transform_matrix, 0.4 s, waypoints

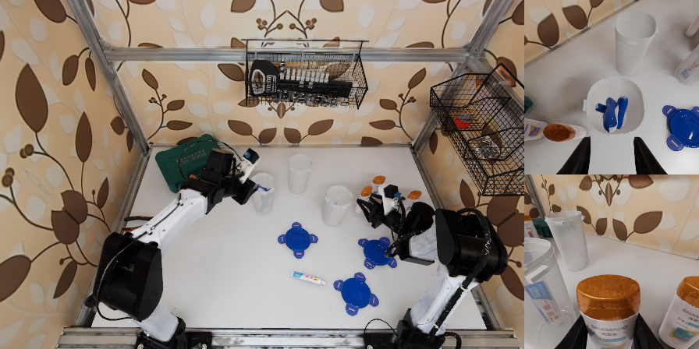R 417 -270 90, 80 58 -15, 58 -82 -5, 41. L 411 106 179, 56 -50 -66, -66 -75 0, 39. Camera -119 61 887, 63 1 -78, 0 -100 -1
right matrix: 0.148 0.576 0.804 0.417 0.044 -0.816 0.576 -0.270 0.988 -0.050 -0.146 0.090; gripper: 0.041
left matrix: 0.493 -0.665 0.561 0.411 -0.441 -0.747 -0.497 0.106 0.750 -0.003 -0.662 0.179; gripper: 0.039

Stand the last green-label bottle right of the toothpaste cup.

right matrix: 0.063 0.584 0.809 0.422 0.055 -0.811 0.582 -0.269 0.996 0.008 -0.083 0.076; gripper: 0.034
left matrix: 0.492 -0.666 0.561 0.411 -0.441 -0.746 -0.499 0.105 0.751 -0.002 -0.661 0.179
